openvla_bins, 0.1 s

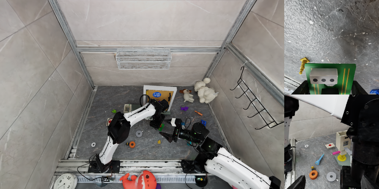R 126 191 669, -90 -23 36, 41 -69 59, 80. L 120 228 849, 20 69 70, 53 -67 52, 59. Camera 901, 0 -64 -77

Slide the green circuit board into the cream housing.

128 128 128 128 127 127 219 129 127 117 123 134 122 51
